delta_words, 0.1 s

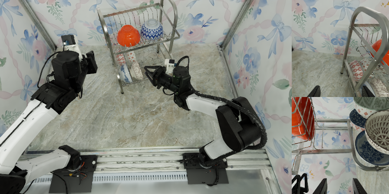R 9 621 483, -78 12 61, 12 99 -4, 35. L -234 488 458, -3 27 96, 99 -12 7, 53. Camera 836, 1 88 48, 100 -1 0

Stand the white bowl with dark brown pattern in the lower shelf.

done
